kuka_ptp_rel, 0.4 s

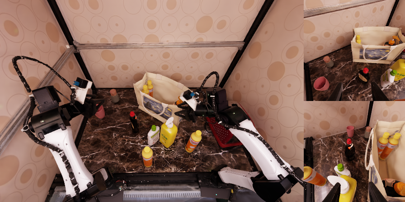R joints 30 68 78 -43 -35 -22, 260 -79 342, 37 81 -46, 91 -41 0, 46. L joints 29 68 103 -77 53 35, 255 295 435, 78 -47 -41, -51 -86 0, 47. Camera -129 60 881, 64 -1 -77, -1 -100 0

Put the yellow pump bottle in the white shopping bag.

R: PTP_REL {A1 -1.03, A2 -3.93, A3 -6.74, A4 1.20, A5 -2.62, A6 -3.18}
R: GRIP(47.1)
L: GRIP(47.2)
